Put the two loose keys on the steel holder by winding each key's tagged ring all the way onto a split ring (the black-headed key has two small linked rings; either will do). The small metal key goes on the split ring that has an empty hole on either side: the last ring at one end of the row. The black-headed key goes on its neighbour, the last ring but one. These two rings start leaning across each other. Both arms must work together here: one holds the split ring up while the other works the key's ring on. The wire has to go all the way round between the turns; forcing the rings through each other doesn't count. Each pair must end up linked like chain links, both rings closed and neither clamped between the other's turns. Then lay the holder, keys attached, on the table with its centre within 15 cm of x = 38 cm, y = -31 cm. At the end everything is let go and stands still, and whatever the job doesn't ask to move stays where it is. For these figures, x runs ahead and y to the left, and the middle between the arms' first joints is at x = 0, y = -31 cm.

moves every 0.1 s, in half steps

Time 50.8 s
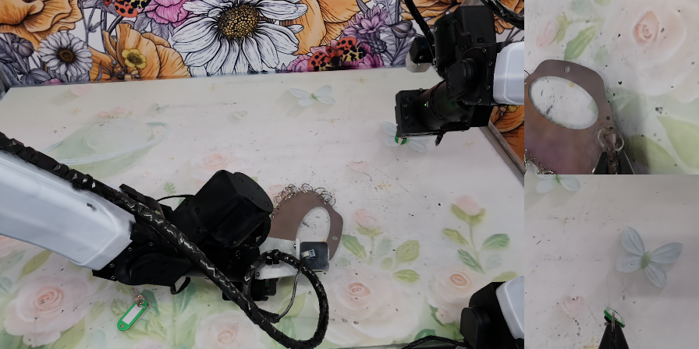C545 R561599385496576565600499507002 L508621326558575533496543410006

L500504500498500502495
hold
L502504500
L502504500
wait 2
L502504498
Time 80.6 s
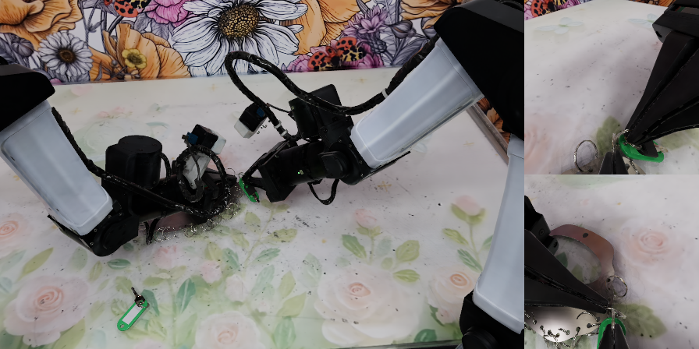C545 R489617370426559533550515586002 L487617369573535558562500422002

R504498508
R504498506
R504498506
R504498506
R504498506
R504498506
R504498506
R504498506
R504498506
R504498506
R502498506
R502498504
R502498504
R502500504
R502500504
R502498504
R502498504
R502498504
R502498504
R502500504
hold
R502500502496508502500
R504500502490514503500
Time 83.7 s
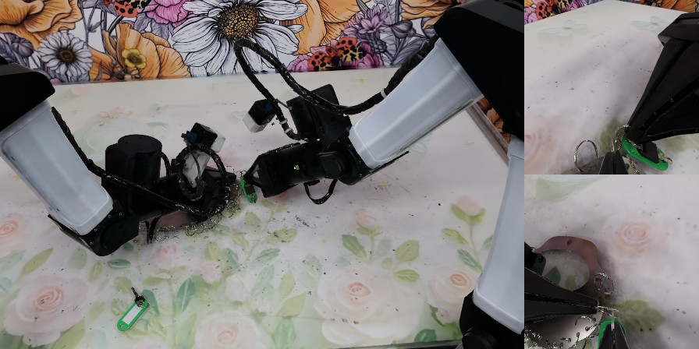C545 R490618372429560537564533570002 L487616370572534560564500423002

R504500494484520505500 L502504494
R504500494490514501500 L502504494
R504500494494508500500 L502504494
R504500494496506498500 L502504494
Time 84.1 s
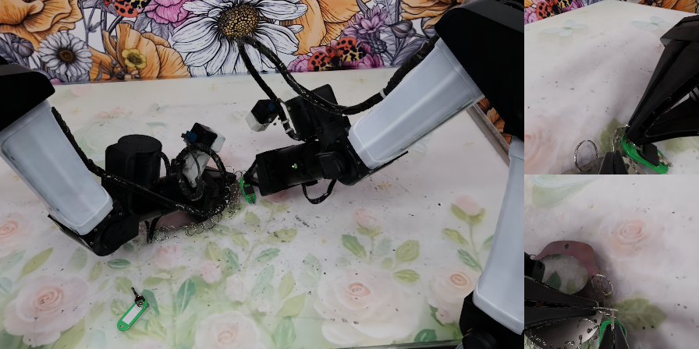C545 R490618372430561537567537564002 L487616370572534560564500423002

R504500494 L502504494
R504500494 L502504494
R504500494 L502504494
R504502494 L502504496
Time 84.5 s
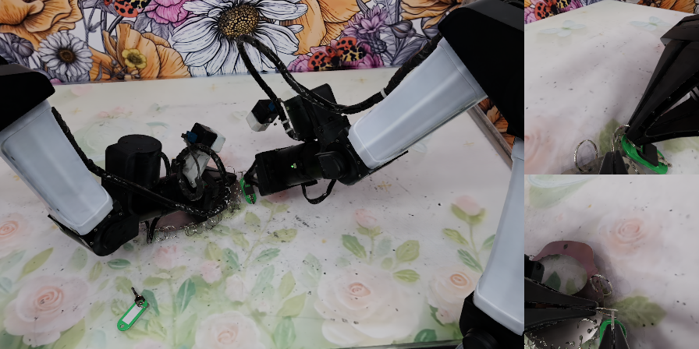C545 R490618372431562538568538563002 L487616370573534559563500422002

R502502496 L500506496
R502502496 L500504498
R502502498 L500506498
L500506498
L498506498
L498506498
L498504498
L498504500
L498504500
L498504500
L498504500
L498504500
R500502500492498506500 L498504500
R502502500483498511500 L498504500
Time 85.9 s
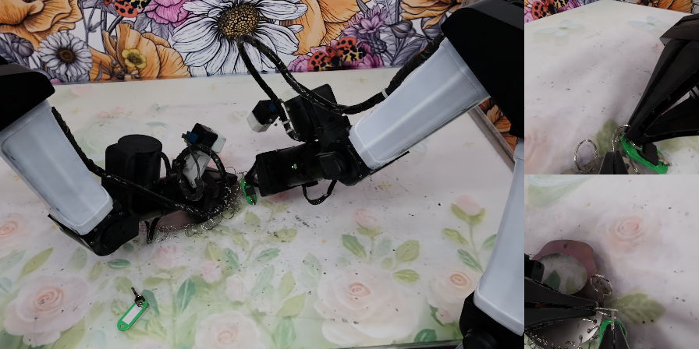C545 R491618371431562538568538562002 L488616370574534558562499422002

R502502500475496515500 L498504500
R500504502469494516500 L498504500
R498506504465494518500 L496504502
R498508504463494518500 L494506504
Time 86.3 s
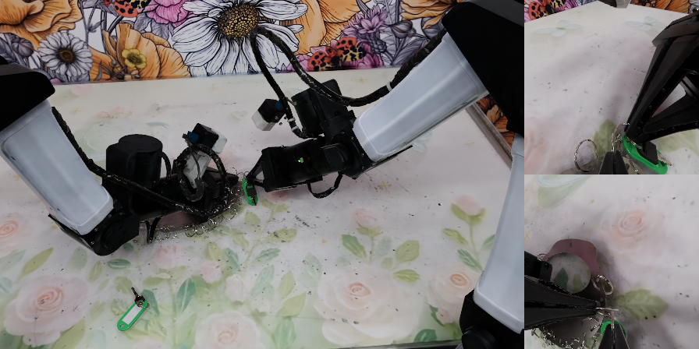C545 R491618371426561529564550558002 L488616369574534557561499421002

R498508504463496518500 L494504504
R498506504463496518500 L494502504
R498506506463496518500 L494502504
R498506506463496518500 L496502504
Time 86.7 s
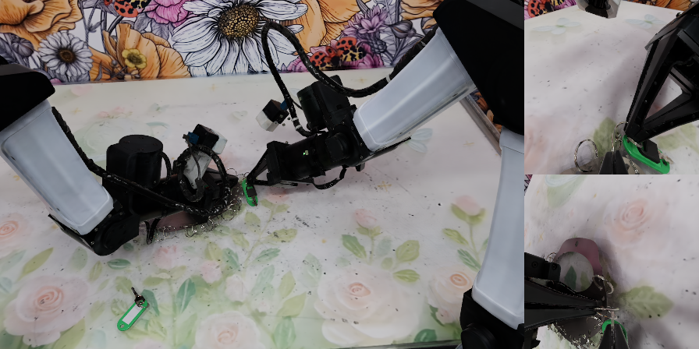C545 R491618371422559520560561552002 L488617369574535557561499421002

R498506506471496514500 L496500504
R498504506481498511500 L496498504
R498504506488498507500 L496498504
R498504506490498505500 L496498504
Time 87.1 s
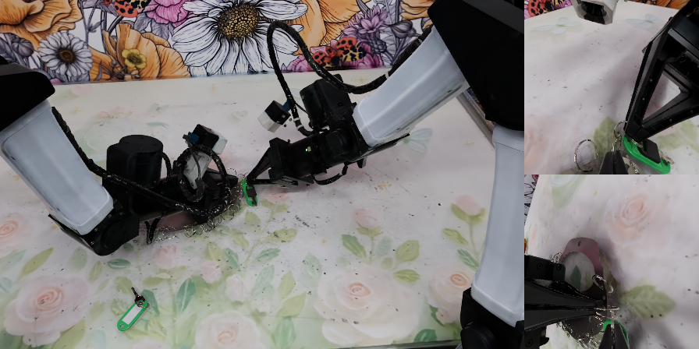C545 R491618371419557514556568546002 L488617369574535557562499421002

R498504506492498504500 L496498504
R498504506492498504500 L496500504
R500504504494500504500 L496498504
R500504504 L496498502
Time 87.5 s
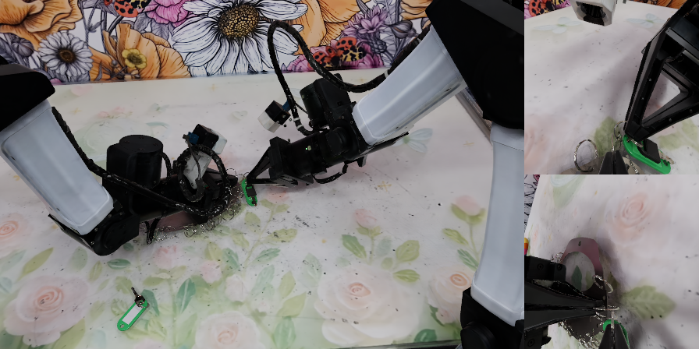C545 R491618371419557513556570545002 L488617369574535558562499421002

R500504504 L496498502
R500502504 L496498502
R500502504 L498498502
R500502504 L498498502
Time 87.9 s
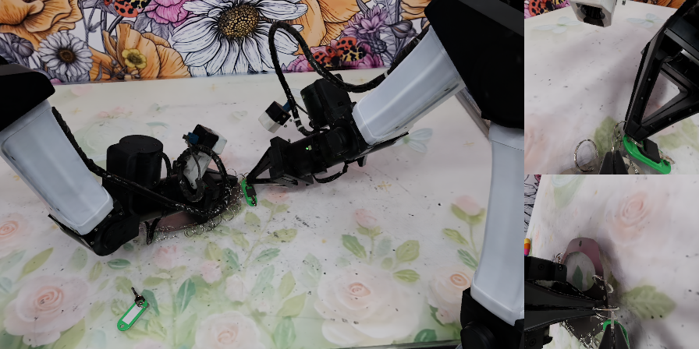C545 R491618371418556512555571544002 L488617369574535558562499421002

R500502504 L498498504
R500502504 L498498504
R500502504 L498498502
R500502504 L498498502
R500502504 L498498504
R500502504 L498498504
L498498504
L498498504
L498498504
L498498504
L498498504
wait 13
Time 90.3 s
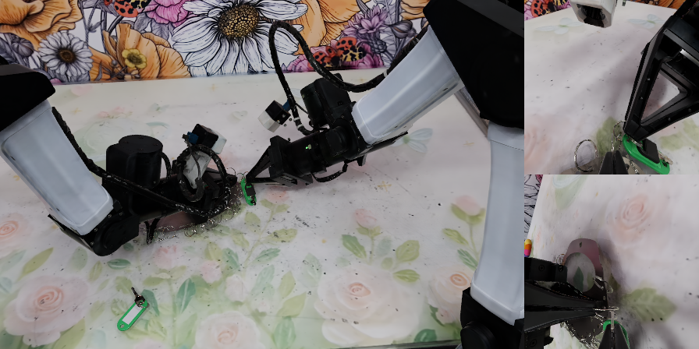C545 R491618371418556512555571544002 L488617369573535558562499422002

hold
R500504500
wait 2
R500504500
R500506498
R500506498
R500508498
R500508498
R500510498
R500510496
R500512496
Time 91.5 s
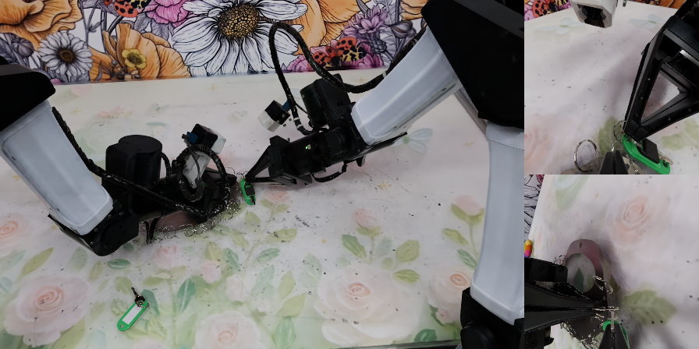C545 R491618372417555512554572544002 L487617370573535559563500422002

R502510496
R502510496
R502510494
R502510496
R502510496
R502510494
R502510496
R502510494
R502510494
R502510494
R502510494
R502510494
R502510494
R502508496 L502496498
R502508496 L502496498
R500506498 L500494500
R500504498 L500492500
R500502500 L500490502
L500488502
R500500502 L500486502
R498498502 L500486504
L500486502
L500484504
L500484502
L500484502
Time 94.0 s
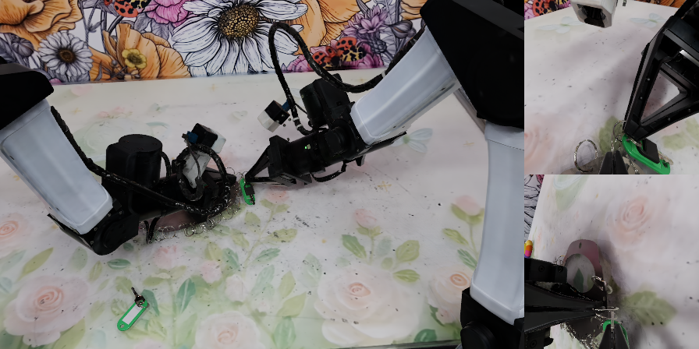C545 R490618372417555512554572544002 L487617370573535559563499422002

L500486502
L502486502
L502488502
L502488502
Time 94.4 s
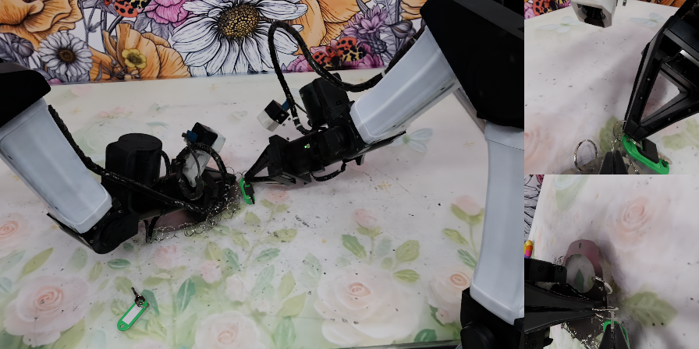C545 R490618372417555512554572544002 L487617370573536559563499422002

L502488502
L502488502
L502488502
L502488502
L502488502
L502488502
L502488502
L502488502
R498500500 L502488502
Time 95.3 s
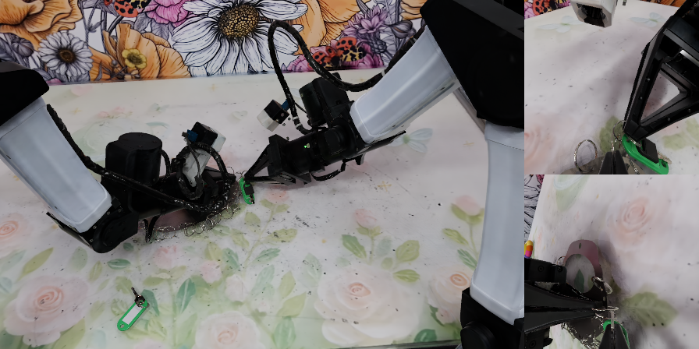C545 R490618372417555512554572544002 L487617370573536558563499422002

R498500498 L502490502
R496500498 L502490502
R496498496 L502490502
R494498496 L502490502
R494498496 L502490502
R492498494 L502490502
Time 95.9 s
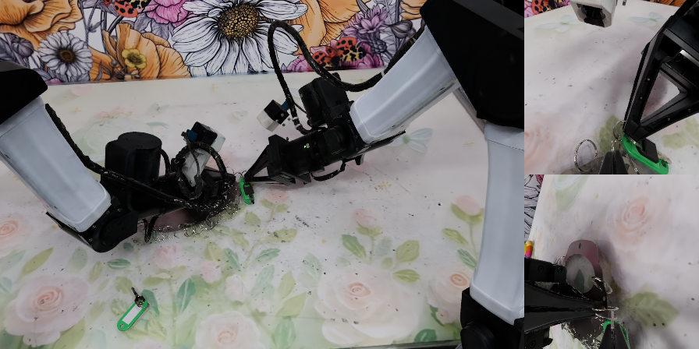C545 R490618372417555512554572543002 L487617370573536558563499422002

R494498494 L502490502
R494498494 L504490502
R494498494 L504490502
R494498494 L504492502
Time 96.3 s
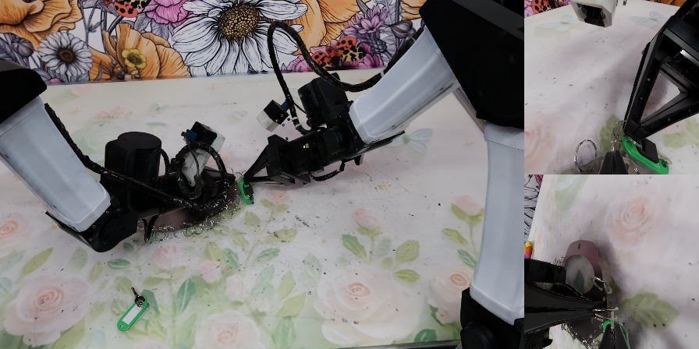C545 R490618372418556512555572543002 L487617370573537558563499422002

R494498494 L504490502504502496500
R496498494 L504490502504502496500
R496496494 L506490500504502496500
R498496494 L506490500504502496500
